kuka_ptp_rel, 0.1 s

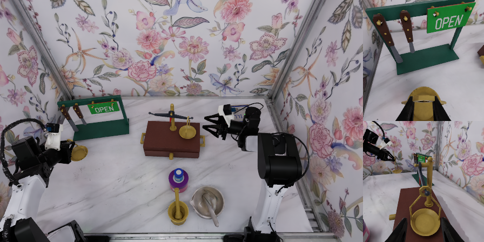R joints -3 113 57 48 -79 -7, 424 -160 175, 24 97 -2, 97 -24 0, 45. L joints 27 62 37 -9 29 19, 326 381 170, 86 -10 -49, -12 -99 0, 24. Camera -144 -53 865, 64 0 -77, -1 -100 0

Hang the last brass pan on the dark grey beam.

R: GRIP(44.6)
L: PTP_REL {A1 -1.74, A2 1.48, A3 1.67, A4 -1.06, A5 1.75, A6 1.69}
L: GRIP(0.0)
